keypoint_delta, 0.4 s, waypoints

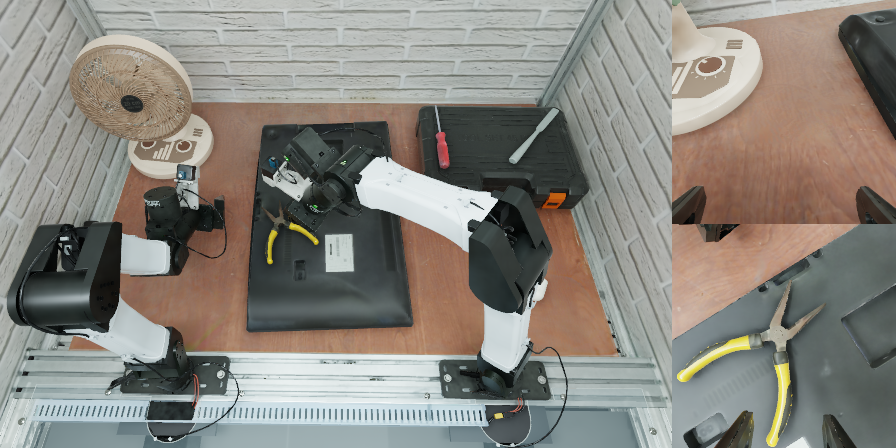R -81 691 433, -41 87 26, 51 -2 86, 39. L -323 768 521, 3 48 88, 99 11 -9, 89. Camera 824, -1 86 50, 100 1 0

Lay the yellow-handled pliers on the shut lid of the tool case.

R493561507496500488497502498 L500500500
